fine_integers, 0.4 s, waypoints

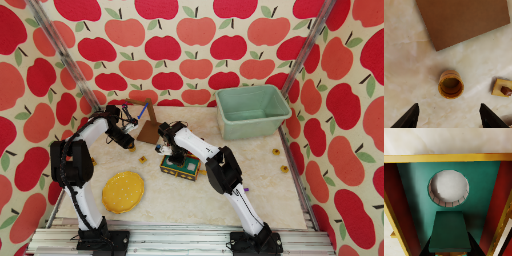R 329 9 69, -1 -2 -100, 96 -29 0, 37. L 434 294 73, 17 -12 -98, -57 -82 0, 73. Camera -87 -64 885, 61 2 -79, 1 -100 -1
32941,925,6909,25146,18580,-271,3661,43371,29350,7330,29244,-9234,3004,7310

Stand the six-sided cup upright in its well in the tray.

32794,712,6442,24999,18642,-410,0,43342,29345,7322,29204,-9236,2960,7386
